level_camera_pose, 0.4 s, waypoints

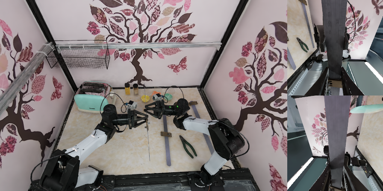R 29 605 445, -99 -13 -2, -13 99 -3, 27. L 20 603 381, 100 0 7, 0 -100 1, 27. Camera 889, 1 74 67, 100 -2 0
R507651361401487498487599497027 L505651345600500507500400501027

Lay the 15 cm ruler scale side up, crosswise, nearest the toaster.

R507651361401487498487599497053 L505651345600500507500400501000
